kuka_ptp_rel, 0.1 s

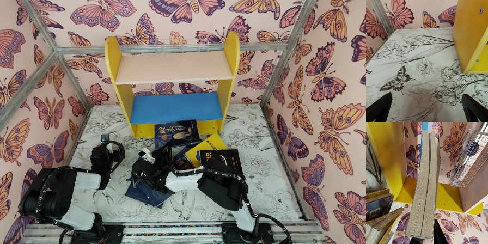R joints 67 115 68 15 85 -68, 319 14 170, 94 -32 -6, 11 14 98, 13. L joints -4 89 19 47 -11 2, 379 314 83, 92 14 -38, 12 -99 -9, 94. Camera -130 -55 882, 64 0 -77, -1 -100 -1

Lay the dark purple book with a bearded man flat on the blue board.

R: PTP_REL {A1 -0.01, A2 1.13, A3 0.08, A4 4.86, A5 -0.01, A6 -4.00}
R: GRIP(0.0)
